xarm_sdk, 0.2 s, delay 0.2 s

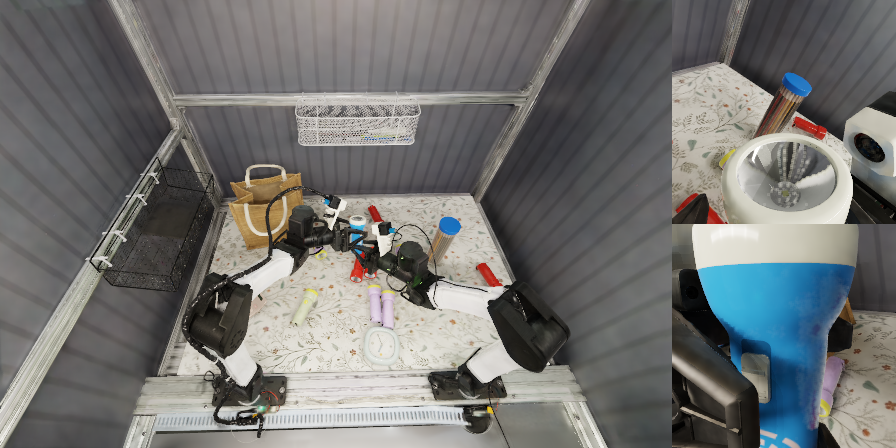R 347 -11 208, 63 77 -13, 68 -62 -38, 33. L 377 -12 250, 29 -94 -16, -83 -33 45, 71. Camera -120 57 903, 62 -1 -78, -2 -100 -1
right.set_servo_cartesian([347.3, -11.2, 208.2, -108.5, -66.4, -22.3])
right.set_gripper_position(307)
left.set_servo_cartesian([376.8, -11.9, 249.8, 109.5, -61.1, -0.5])
left.set_gripper_position(665)

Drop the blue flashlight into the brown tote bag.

right.set_servo_cartesian([347.9, -12.1, 205.9, -109.8, -66.1, -21.5])
right.set_gripper_position(0)
left.set_servo_cartesian([375.1, -12.3, 250.0, 109.1, -61.2, -0.6])
left.set_gripper_position(0)
